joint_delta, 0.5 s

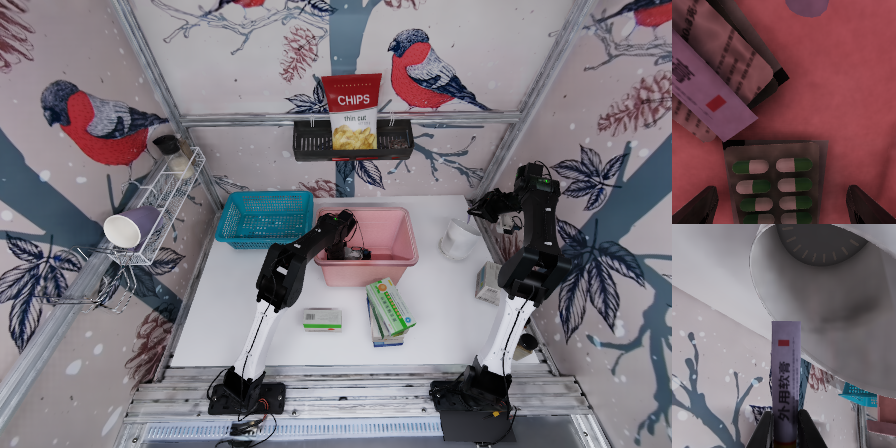R joints -21 132 141 -75 -33 113, 510 -408 212, 50 40 -77, -75 65 -15, 14. L joints -30 137 116 -65 5 61, 402 48 23, 0 -9 -100, -100 3 0, 80. Camera -122 61 886, 65 0 -76, -1 -100 0

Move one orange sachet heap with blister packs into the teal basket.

R500500500500500500497 L501504495509504506501
